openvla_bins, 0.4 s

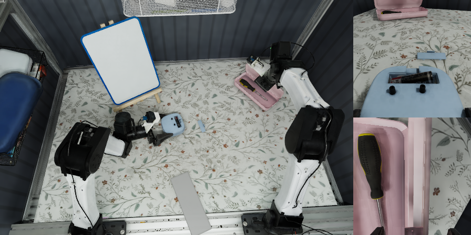R 384 -165 901, 18 -5 98, 69 -71 -16, 55. L -44 34 879, 93 -21 29, 33 84 -44, 87. Camera 836, -2 -45 -89

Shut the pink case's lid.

115 146 133 127 128 128 161 128 128 128 128 128 128 222
